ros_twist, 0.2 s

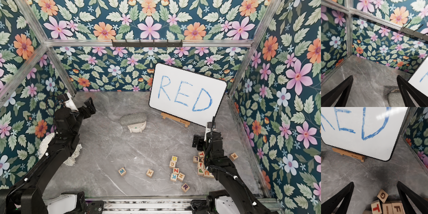R 305 -291 130, 83 -4 -55, -8 -100 -3, 93. L 410 323 282, 98 11 -15, 15 -95 29, 93. Camera -117 -56 895, 63 -1 -78, -1 -100 0

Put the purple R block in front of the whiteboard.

right_twist: {linear: {x: -0.118, y: 0.048, z: 0.059}, angular: {x: 0.01, y: 0.39, z: 0.05}}
right_gripper: {position: 0.093}
left_twist: {linear: {x: 0.000, y: 0.000, z: 0.000}, angular: {x: 0.00, y: 0.00, z: 0.00}}
left_gripper: {position: 0.093}
